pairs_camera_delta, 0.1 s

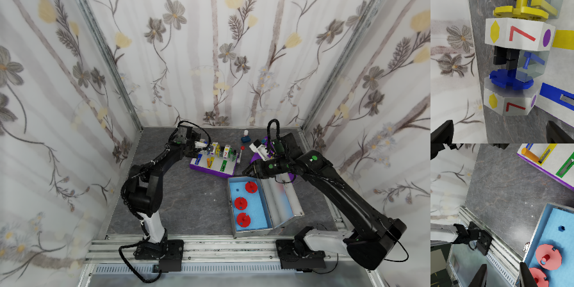R 127 117 687, -74 31 60, 66 16 73, 31. L -96 5 955, 31 -5 95, -12 99 10, 87. Camera 901, 1 -63 -77

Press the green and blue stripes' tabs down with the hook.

R: grip=+1 | L: position x=-4 y=+6 z=-27 rotation rx=-4.3 ry=-1.3 rz=-12.7 grip=-11
